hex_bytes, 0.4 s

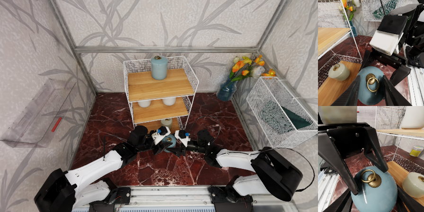R 62 716 340, -95 20 25, 26 2 96, 75. L 49 677 336, 86 37 37, 38 4 -92, 48. Camera 880, 0 77 63, 100 -1 0

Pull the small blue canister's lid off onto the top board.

8008008008008008005957E58117F97CF7F38147FF
